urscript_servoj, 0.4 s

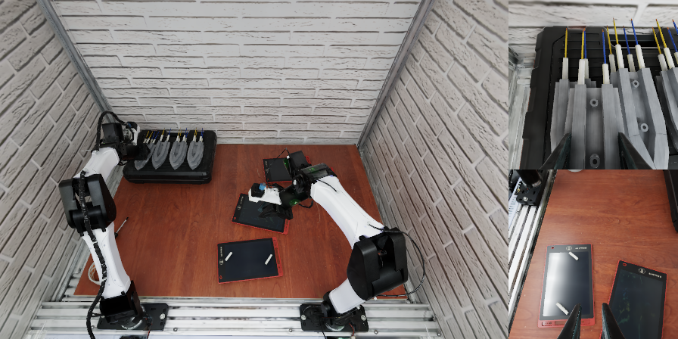R joints 21 88 76 -63 -43 -69, 260 -88 208, -6 70 -71, 100 8 -1, 17. L joints 15 129 108 -27 14 10, 588 407 129, 69 -9 -72, -5 -100 7, 42. Camera -134 -58 910, 63 0 -78, 0 -100 1
servoj([0.3587, 1.5397, 1.3289, -1.0949, -0.7438, -1.1957]) # right
rq_move(208) # right
servoj([0.2567, 2.2452, 1.8899, -0.4783, 0.2511, 0.1724]) # left
rq_move(141) # left

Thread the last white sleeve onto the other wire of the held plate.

servoj([0.3485, 1.5395, 1.3332, -1.1100, -0.7461, -1.2125]) # right
servoj([0.2600, 2.2641, 1.8829, -0.3578, 0.1828, 0.1696]) # left
rq_move(255) # left
